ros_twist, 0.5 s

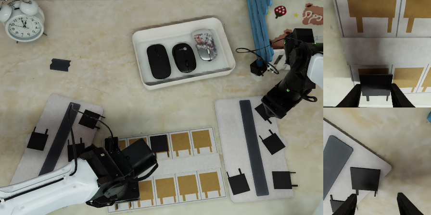R 369 -306 34, -1 0 -100, 66 -75 -1, 58. L 143 104 29, 0 -4 -100, 13 -99 4, 43. Camera 10 13 868, 39 -1 -92, 0 -100 1

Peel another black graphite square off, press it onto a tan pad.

right_twist: {linear: {x: 0.002, y: 0.001, z: 0.000}, angular: {x: 0.00, y: -0.01, z: 0.01}}
right_gripper: {position: 0.058}
left_twist: {linear: {x: -0.001, y: 0.000, z: 0.000}, angular: {x: 0.01, y: 0.00, z: -0.01}}
left_gripper: {position: 0.036}
